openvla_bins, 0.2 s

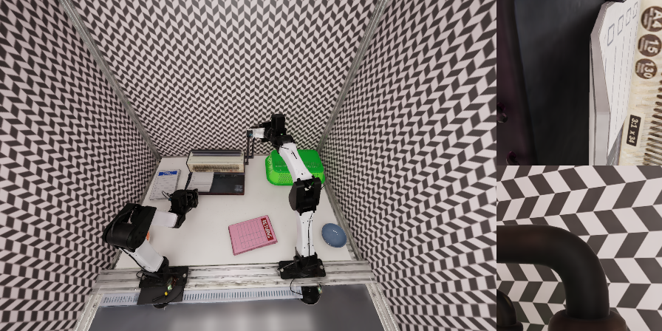R 58 -204 906, -46 -41 79, 0 -89 -46, 24. L -300 145 955, 12 -41 91, 0 -91 -41, 2. Camera 883, 0 -65 -76

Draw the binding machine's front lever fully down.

128 128 128 128 128 128 60 128 128 128 128 128 128 0
